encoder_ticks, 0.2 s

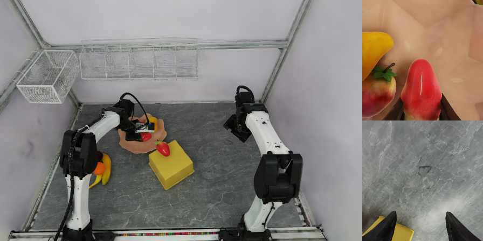R joints 0 101 90 -60 0 43, 399 -307 165, 31 0 -95, -65 -73 -21, 66. L joints -14 129 104 -50 16 74, 467 144 53, 17 -33 -93, -99 -4 -16, 39. Camera -116 -58 892, 63 -1 -77, -2 -100 -1
2051,3193,3068,1362,2053,2533,66,1892,3512,3230,1474,2233,2885,39

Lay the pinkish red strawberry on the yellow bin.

2051,3193,3068,1362,2053,2533,66,1894,3485,3239,1472,2237,2886,35
